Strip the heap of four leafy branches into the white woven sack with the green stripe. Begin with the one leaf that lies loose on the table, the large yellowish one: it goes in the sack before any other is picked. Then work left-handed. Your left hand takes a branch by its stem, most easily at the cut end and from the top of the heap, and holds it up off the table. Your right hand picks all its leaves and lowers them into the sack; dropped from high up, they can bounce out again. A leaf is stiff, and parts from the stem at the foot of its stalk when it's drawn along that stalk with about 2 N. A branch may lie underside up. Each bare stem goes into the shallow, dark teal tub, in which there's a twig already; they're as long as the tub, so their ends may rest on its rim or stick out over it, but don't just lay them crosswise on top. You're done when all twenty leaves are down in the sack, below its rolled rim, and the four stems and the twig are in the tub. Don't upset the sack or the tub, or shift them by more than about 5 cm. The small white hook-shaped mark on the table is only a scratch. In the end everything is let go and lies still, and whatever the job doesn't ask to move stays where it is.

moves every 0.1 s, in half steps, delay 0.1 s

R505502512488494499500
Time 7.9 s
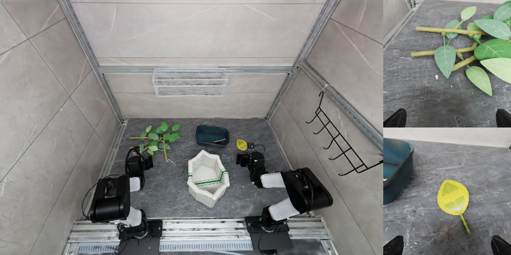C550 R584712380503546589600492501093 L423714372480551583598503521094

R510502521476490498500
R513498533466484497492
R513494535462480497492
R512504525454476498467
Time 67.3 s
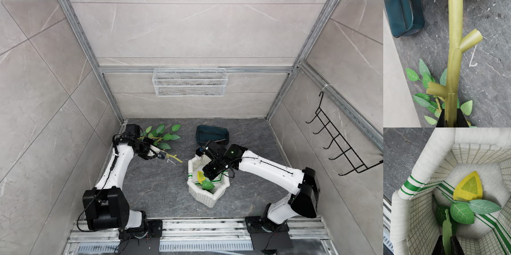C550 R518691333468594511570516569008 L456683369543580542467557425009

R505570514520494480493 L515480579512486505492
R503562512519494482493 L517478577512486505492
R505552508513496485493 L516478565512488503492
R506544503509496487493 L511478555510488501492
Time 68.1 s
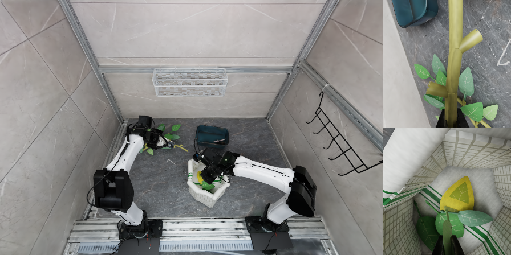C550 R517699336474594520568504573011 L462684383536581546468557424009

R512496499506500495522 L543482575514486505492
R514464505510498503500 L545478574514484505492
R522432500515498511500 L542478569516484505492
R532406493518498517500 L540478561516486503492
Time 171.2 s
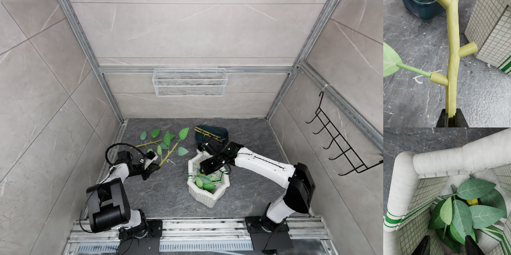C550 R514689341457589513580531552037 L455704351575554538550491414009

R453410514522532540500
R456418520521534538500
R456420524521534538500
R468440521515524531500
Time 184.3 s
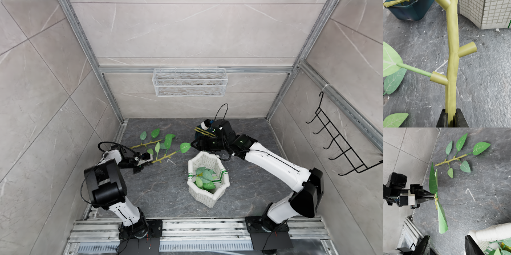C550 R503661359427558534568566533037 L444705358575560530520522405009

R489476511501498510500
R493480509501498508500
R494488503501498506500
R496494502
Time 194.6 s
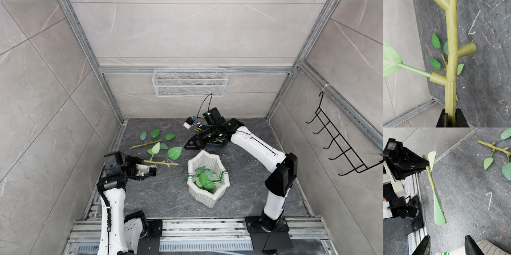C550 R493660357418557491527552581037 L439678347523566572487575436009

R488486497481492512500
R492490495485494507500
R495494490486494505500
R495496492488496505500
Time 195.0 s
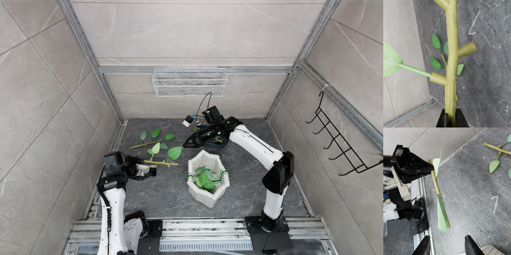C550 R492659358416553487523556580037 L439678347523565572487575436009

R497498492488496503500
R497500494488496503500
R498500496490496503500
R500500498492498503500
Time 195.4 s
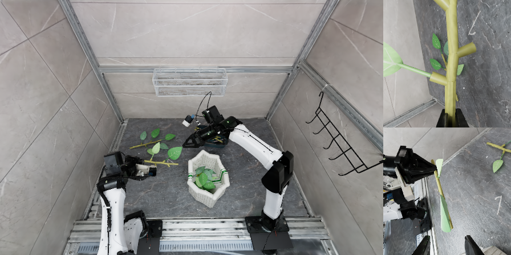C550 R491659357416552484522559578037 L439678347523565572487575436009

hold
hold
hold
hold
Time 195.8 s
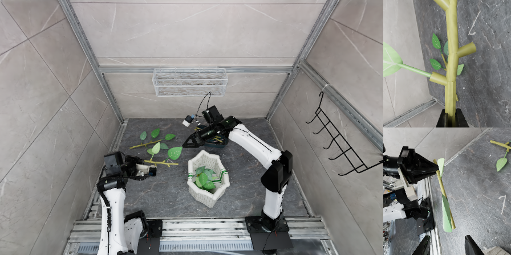C550 R491658357415550482521561576037 L439678347523565572487575436009

hold
R488512495499496492500
R475522490497492484500
R463534485494490480500
R458550476494490478500
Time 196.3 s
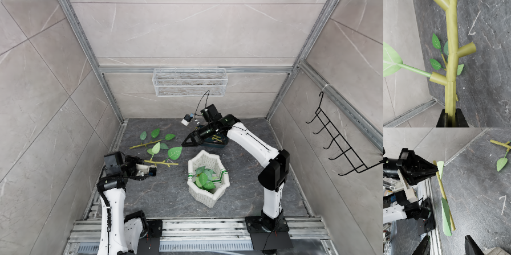C550 R489658358416552481521562576037 L439678347523565572487575436009

R459556467496492480500
R459550469499496486500
R464540479503500492500
R467534487504502496500
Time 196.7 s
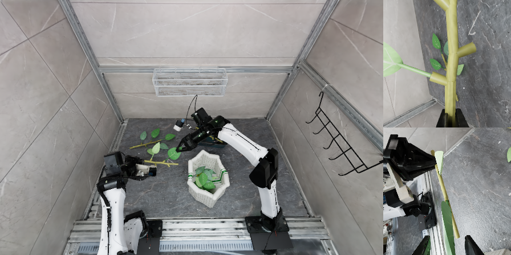C550 R483664353421556475522563574037 L439678347523565572487575436009

R473534494504502496500
R478526498506502497500
R482522502506502497462
R486522501506502495463
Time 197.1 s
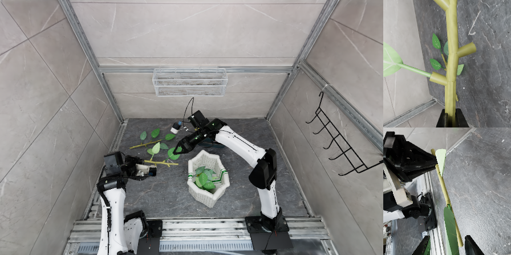C550 R480666352422557475522563574026 L439678347523565572487575436009

R490522501504502496484
R490522501504502496489
R490522499504502496489
R490522501506500495489
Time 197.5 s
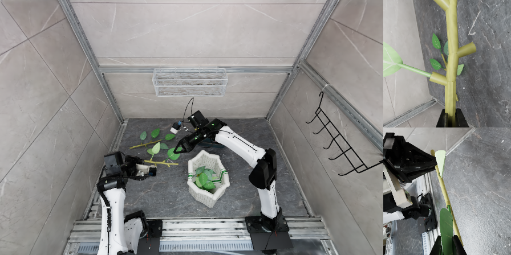C550 R479667352421557475522563574011 L439678347523566572487575436009

R500504504509504493490
R513482509511506493490
R523468512513508493490 L502496502
R529456515515510493490 L502496502
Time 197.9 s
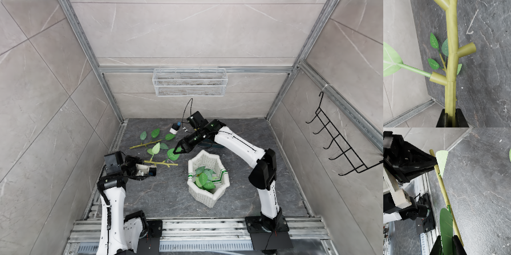C550 R479667352423559477525561575011 L439679347523566571487574435009

R532452517516508495490
R534450517516508495490
R529456515516506497490 L494502499
R525464516514506499490 L490506497497494506492
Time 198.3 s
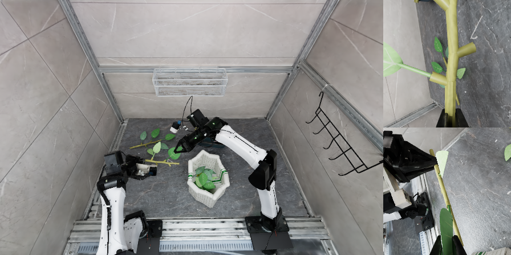C550 R480664351424562479527559576011 L441677347527564572488576437009

R524470518512506501490 L486510495497494506492
R522470518510506501490 L486510497497494506492
R522470518510506501490 L488510497496496504492
R522470518510506501490 L492510497496496504492
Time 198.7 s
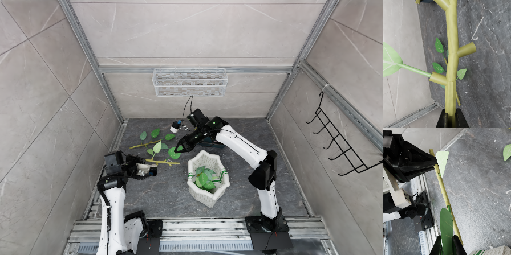C550 R481663351425563480528558577011 L441677347527564572488577437008

R522472516510504501490 L492510497496496504492
R519474514508504503490 L492508497496496504492
R508478495 L506498501
R496484478498494504490 L510494503503504494492
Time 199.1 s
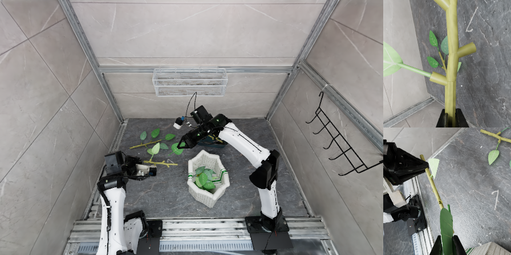C550 R484661357424564487532553578011 L438679347520567571487574434009

R492496481496494502490 L510494503503506494492
R491504485496494500490 L510494503503506494492
R491504485496496500490 L510494503503506494492
R491502489496496502490 L510494503504504496492
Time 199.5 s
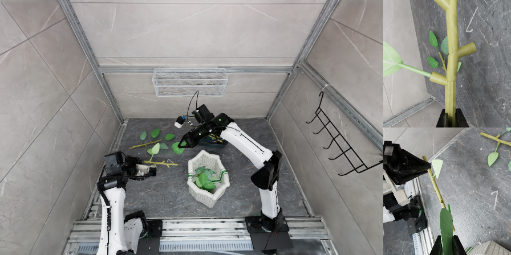C550 R485660355424564487531553579011 L439679347522567571487574434009

R493502493 L506496503
R496504498 L504496504
R498504502 L502498504
R498506502 L500498504
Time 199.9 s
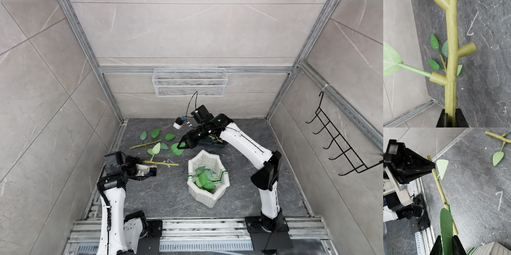C550 R484659354424563486530554579011 L439679347523566571487575435009

R498506504
R498506504
R498506504
R500506502
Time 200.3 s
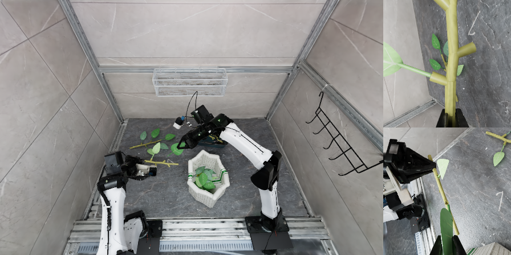C550 R484659354423563485529554579011 L439678347523566572487575435009

R500504502
hold
hold
hold
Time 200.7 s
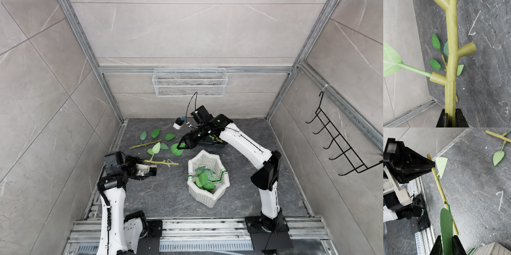C550 R484660354424563485530554578011 L439678347523566572488575435009

R522498496509504493490 L515482483492508501492
R545498488517508486490 L529466467484518501492
R567498482524512482490 L544456454476526504492
R574486479532514481490 L554454447474532506492
R573484482537514483490 L559482437469536509492
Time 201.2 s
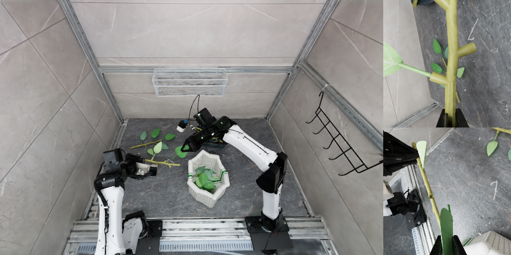C550 R490662351428568490536550579011 L443672345527568568482573434009

R569492484538514481490 L556502429463534513492
R569508486538514477490 L554518427461534517492
R571516488538514475490 L550522427462532523492
R571524490538516473490 L539528436466526525492
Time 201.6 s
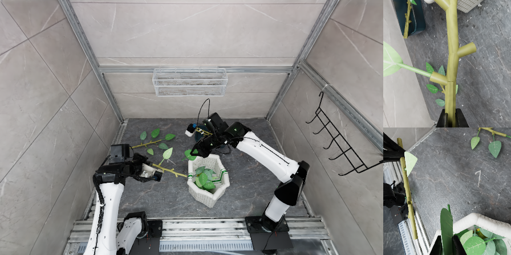C550 R503662345435576506546533583011 L456671336537579549464561429009

R570524492538516473490 L527528445470520525492
R562532497540516472490 L514522459476512522492
R556536501540516472490 L507516469482506520492
R549546506540518472490 L502510476485504517492
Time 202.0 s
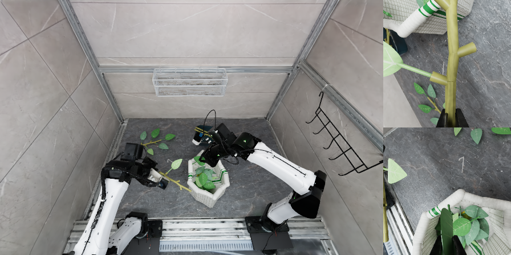C550 R512667340446582520553515583011 L462675330536587534450549428009

R543550512540518474490 L500506480489502515492
R534558519540520474490 L497504484491500513492
R526560526540520476490 L495500486493500513492
R519564532540522476490 L491498489493500511492
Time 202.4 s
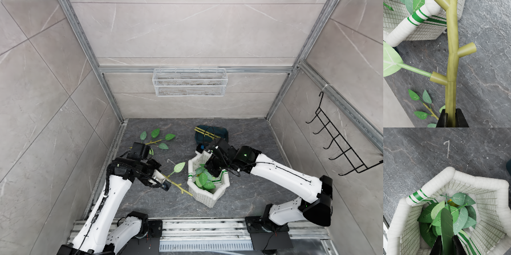C550 R517677338457585532556498583011 L464677329533589530447544428009

R513568535540522478490 L491496489495498508492
R511564537540522480490 L489496489497498508492
R507560538539522483490 L489496489497500506492
R505556538535522483490 L489494489497500506492
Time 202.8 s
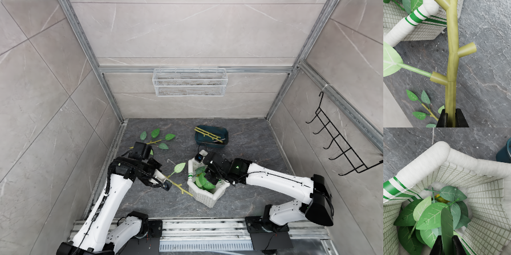C550 R520690338470584545559479578011 L464677329532590529447542427009

R505546536531520485490 L489494489497500506492
R507536532527516488490 L491496491499500506492
R508516525521514492490 L493498495
R508504521516512495490 L496500496
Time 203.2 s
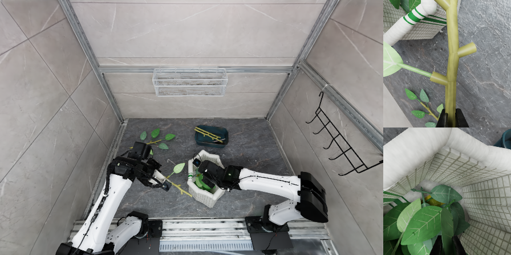C550 R520699340477581555561468573011 L463677328530591528446541426009

R508498517512510495528
R507498515509508493528
R501492512502504502521
R495486510495500510500
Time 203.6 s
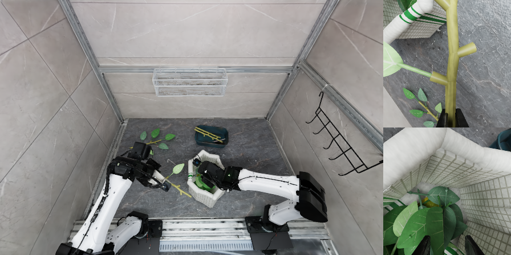C550 R520699341478579557562467571037 L462677328529592528446540426009

R485476507486498521500
R478462506479494530500
R472450504475492538500
R464440501474490542500
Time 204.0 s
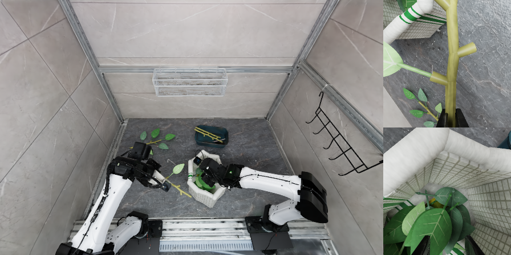C550 R518698341470582548563479575037 L462677328529592528446540426009

R461442495472490543500
R459442494472488543500
R461442493470490545500
R461440495470490545500
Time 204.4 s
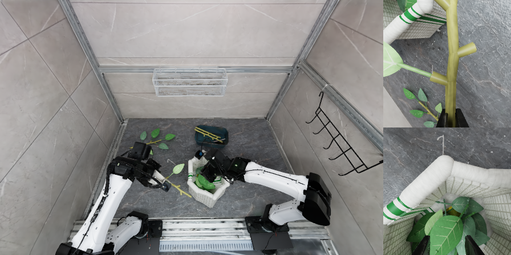C550 R514692340450581531561507579037 L462677328529592528446540426009

R461434495470490547500
R457430496470488547500
R457428496470488547500
R457428496468488547500
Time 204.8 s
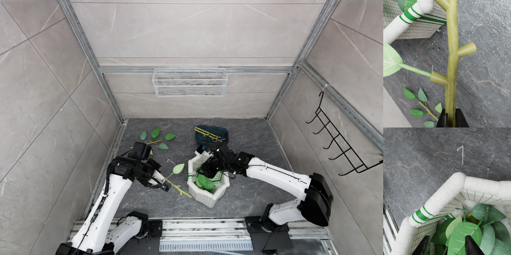C550 R510686339435574517555530578037 L462677328529592528446540426009

R459430496468488545500
R460436498466486543500
R458438500463486541500
R458440502463484539500
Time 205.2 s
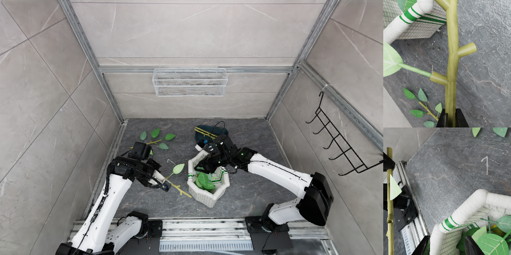C550 R505678338421561502543553573037 L462677328529592528446540426009

R468452501475488530500
R468454503476488528500
R470458503478488526500
R471460509478490524500
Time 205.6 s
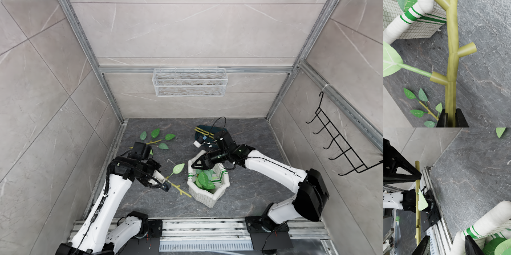C550 R501672337412546487529571564037 L463677328529591528446540426009

R477470510485492517500
R479472510487494515500
R479474512489494515500
R479478514489494515500
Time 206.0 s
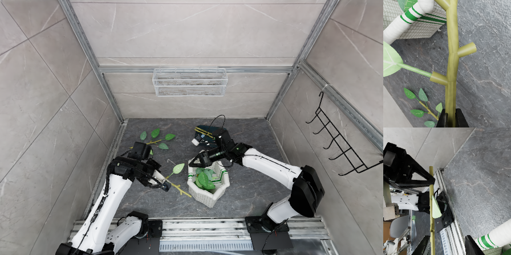C550 R498669337410539480521579558037 L463677328529591528446540426009

R477478516489494515500
R477478516489494515500
R481478516493496513500
R487482515497498508500
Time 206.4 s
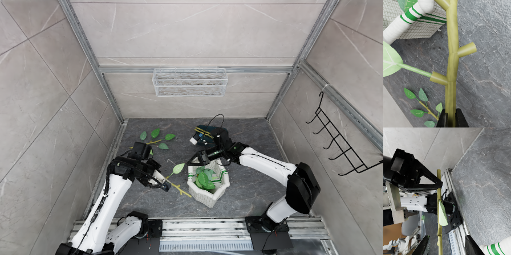C550 R495668337409532475515584553037 L463677328529591528446540426009

R493484515501500506500
R493488517
R495492516
R495492516
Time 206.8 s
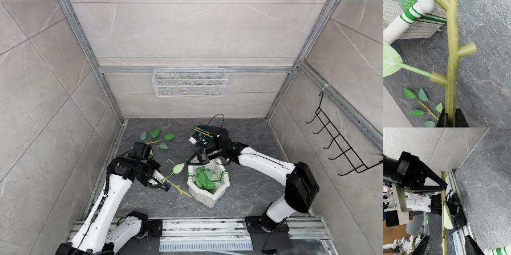C550 R495666337408530474513584552037 L463677328529591528446540426009

R497494512
R497498508
hold
hold
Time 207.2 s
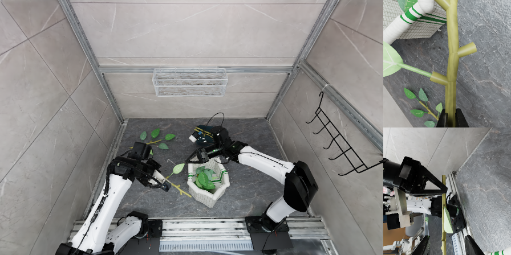C550 R494666339408530475513584553037 L463677328529591528446540426009

hold
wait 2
R496504496495492494500
R489510493489482489500
R480520484484474481500
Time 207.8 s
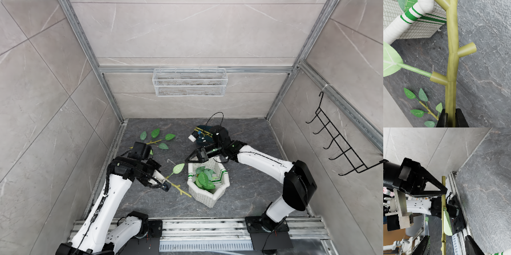C550 R493665340408530474512584553037 L463677328529591528446540426009

R479534470480470476500
R478542454480474476500
R477542444480478480500
R477536440485482485500
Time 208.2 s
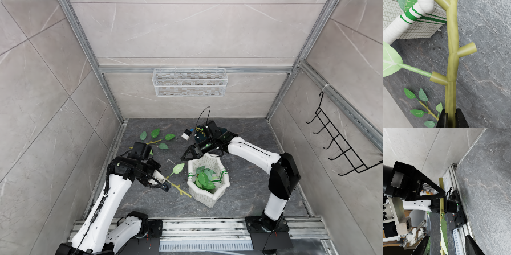C550 R488667341414535463513586549037 L463677328529591528446540426009

R475528448489488491500
R481518464493494495500
R483514471496496496500
R490516479495498494462
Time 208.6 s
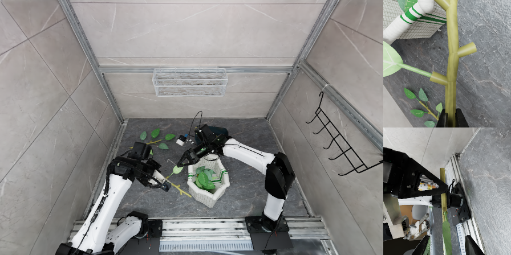C550 R484670335417536457513587547037 L463677328529591528446540426009

R495518484495500494462
R499520486495500492484
R499522486495500492493
R499522486497500494493
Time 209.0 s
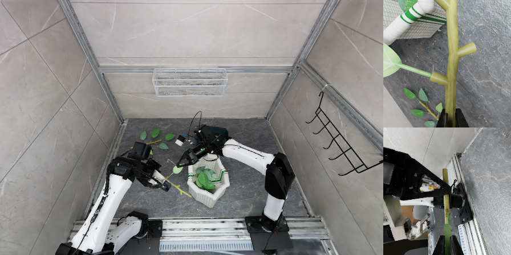C550 R484669335417535457513588547007 L463676328529591528446540426009

R499522486497498494493
R512510499501500490493
R525496512505504488493
R534488521507504485493
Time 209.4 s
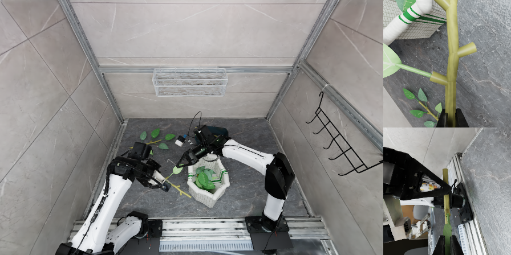C550 R484669334417535456512587547007 L463677327529592528446540426009

R539484527509506485493
R539484527507506485493 L494502501
R539486527505506488493 L490508495497498506492
R534494523503504490494 L485514489493496509492
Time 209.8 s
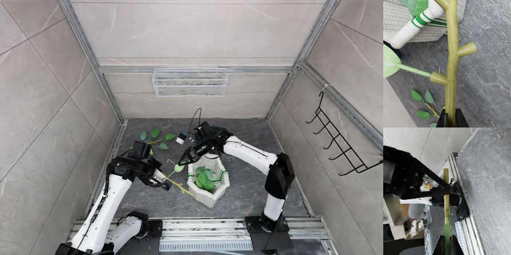C550 R486666335419541459516584551007 L465675329534589530446545429009

R530500521501504492494 L483516485491496511492
R528502520499506492494 L481516486491496511492
R526502520499506492494 L481516486491496511492
R526502520497506492494 L481516486491496511492
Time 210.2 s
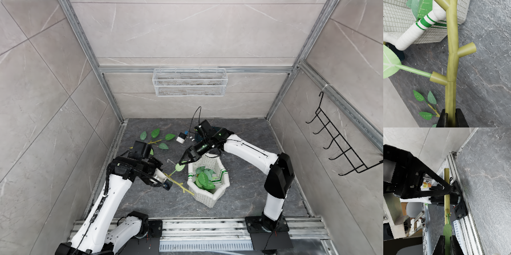C550 R486665336419542458516583553007 L466674330535588531446546430008

R526502520497506492494 L481514486491496511492
R526502520497508492494 L481516486491496511492
R526502520497508492494 L481514488491496511492
R526502520497508492494 L483514487491496511492
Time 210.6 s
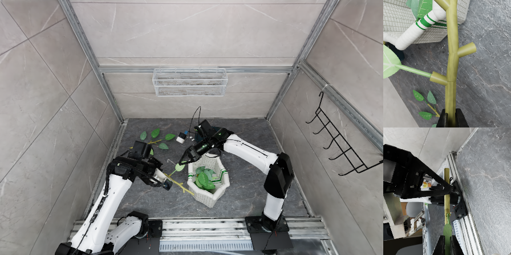C550 R486665336419542458516583553007 L466674330535588531446546429008

R526502520497508492494 L483514487491498511492
R526502518497508492494 L481514488493498511492
R526502520497508492494 L481514488493496511492
R526502520497508492494 L481514488493496511492
R519502512501510488494 L481514486493496511492
R515502507503512486494 L481514488493496511492
R510504505505514484494 L481514488493496511492
R512502505505512484494 L483514487493498509492
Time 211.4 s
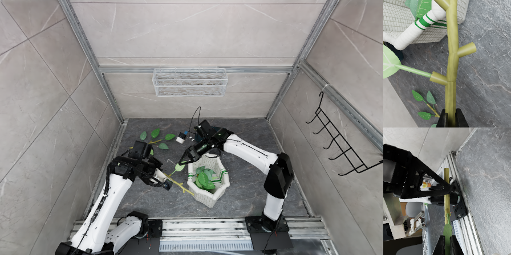C550 R486666335420543459517583553007 L465675329534589530446545429008

R512500503505514484494 L485510491495498507492
R510498503506516481494 L489508493496498504492
R510498499506516481494 L492508495
R510498499508516481494 L496504498
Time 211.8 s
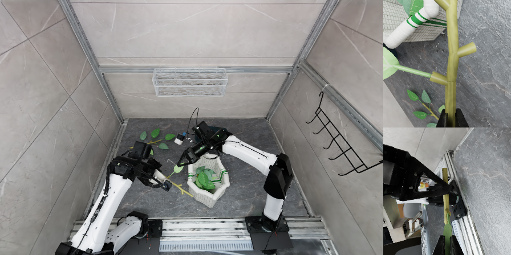C550 R484666334421546460521582554007 L464676328531591528446541427008

R514496503509516483494
R517494507507514485494
R519494508507514487494 L503500506
R519494510507512487494 L503500506
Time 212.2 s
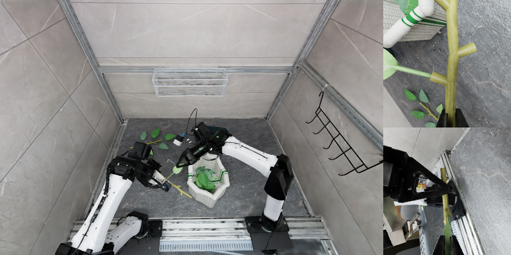C550 R483667333421548462524581554007 L463676327530591528445540427008

R519494508505512488494 L503500506
R519494508505512488494 L504500504
R519496506505510490494
R516498505503508492494
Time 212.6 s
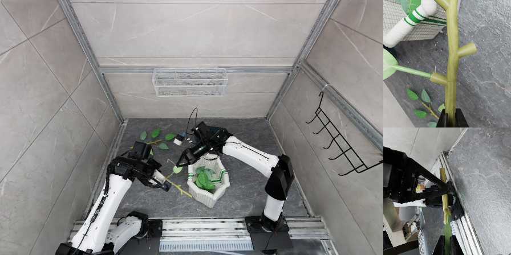C550 R484666334421550464526579555007 L464676328531591529445542428008

R512502505501506494494 L498504496
R508504503 L493504495
R506506503 L493506493496496504492
R506506503 L491506493494496505492
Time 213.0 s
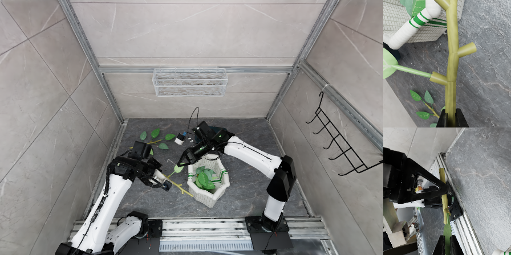C550 R485665334421552467529578555007 L465675329533590530445544429008

R506506503 L491506493494496505492
R506506503 L491506493496496504492
R506506503 L491506493496496504492
R506506503 L491506493496498504492
R504506504 L491506493496498504492
R504506504 L491506493494498505492
R504506504 L491504493496498504492
R504506504 L491504493496498504492
R504506504500500498532 L491504493496498504492
R504506504500500498532 L491504493496498504492
R500496498498496504522 L498502496
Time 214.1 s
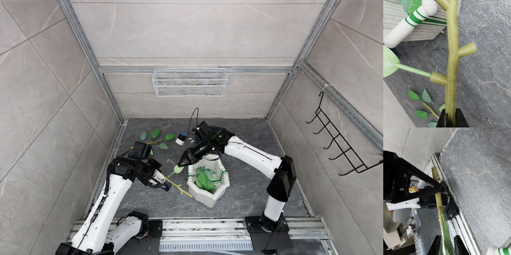C550 R487668335424557470536576554026 L462677327528592527445538426008

R485482489499490514500 L523486512507504487492
R479478486501488516500 L534480521511506483492
R479480486501488516500 L534480521510506481492
R492484495494486521500 L532480521510506481492
